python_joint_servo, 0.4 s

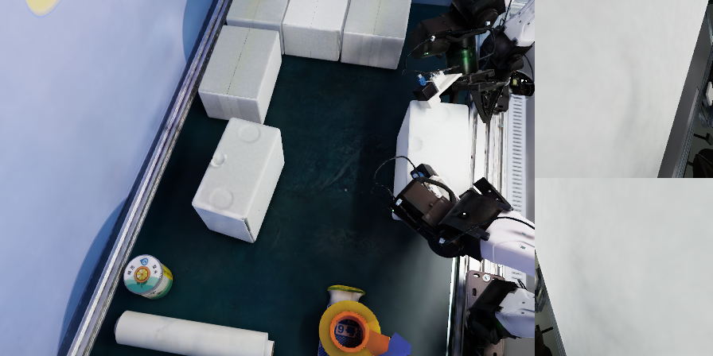R joints 33 67 39 -54 -49 -5, 86 -99 126, -35 68 -65, 51 -45 -74, 97. L joints -30 64 38 -59 50 11, 73 112 132, -35 -68 -65, -53 -43 73, 97. Camera 304 477 896, 19 -40 -90, -96 -25 -10
right.servo_j([0.576, 1.173, 0.686, -0.941, -0.855, -0.089])
right.gripper.move(0.097)
left.servo_j([-0.526, 1.113, 0.668, -1.037, 0.871, 0.187])
left.gripper.move(0.097)

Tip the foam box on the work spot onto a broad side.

right.servo_j([0.591, 1.173, 0.729, -0.843, -0.938, -0.088])
left.servo_j([-0.530, 1.127, 0.700, -0.933, 0.955, 0.210])
left.gripper.move(0.096)
